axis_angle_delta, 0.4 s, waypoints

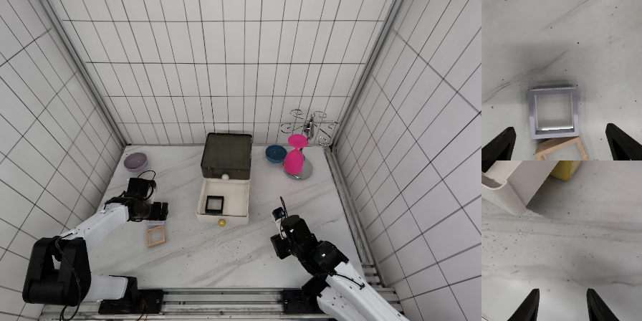R 181 -198 125, 55 27 -79, 44 -90 0, 50. L 302 286 74, 39 -2 -92, -2 -100 1, 91. Camera -127 -62 902, 65 0 -76, 0 -100 0

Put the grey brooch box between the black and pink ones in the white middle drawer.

right position: 0.0 0.0 0.0; gripper: 5.0
left position: 0.2 1.2 -1.3; rotation: 0.10 -0.41 0.91 3.9; gripper: 9.2
